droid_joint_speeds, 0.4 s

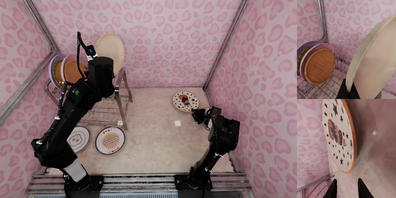R joints -27 110 51 16 -43 61, 439 -391 59, 77 39 -50, -48 -17 -86, 31. L joints -44 98 133 -50 -69 -17, 369 168 537, 90 43 -11, 43 -90 5, 6. Camera -122 -60 890, 64 0 -77, -1 -100 -1

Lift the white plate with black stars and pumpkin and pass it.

[0.00, 0.00, -0.01, 0.02, 0.01, 0.01, 0.67, 0.29, -0.07, -0.18, 0.05, -0.10, 0.25, 1.00]
